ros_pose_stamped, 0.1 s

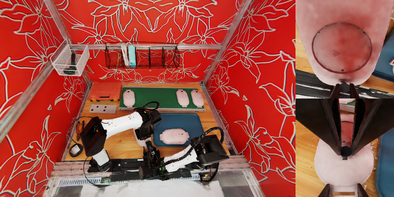R 92 41 58, 84 31 -45, 35 -94 1, 37. L 138 56 96, -7 -2 -100, 35 -94 -1, 16. Camera -150 61 856, 63 -4 -78, -3 -100 2
right_pose: {position: {x: 0.0916, y: 0.0406, z: 0.0582}, orientation: {x: -0.836, y: -0.155, z: -0.519, w: 0.092}}
right_gripper: {position: 0.0370}
left_pose: {position: {x: 0.1384, y: 0.0559, z: 0.0956}, orientation: {x: 0.984, y: 0.176, z: -0.038, w: 0.004}}
left_gripper: {position: 0.0160}

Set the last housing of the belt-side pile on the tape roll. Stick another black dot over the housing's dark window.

right_pose: {position: {x: 0.0916, y: 0.0406, z: 0.0583}, orientation: {x: -0.836, y: -0.155, z: -0.518, w: 0.091}}
right_gripper: {position: 0.0239}
left_pose: {position: {x: 0.1369, y: 0.0575, z: 0.0950}, orientation: {x: 0.984, y: 0.176, z: -0.037, w: 0.005}}
left_gripper: {position: 0.0115}
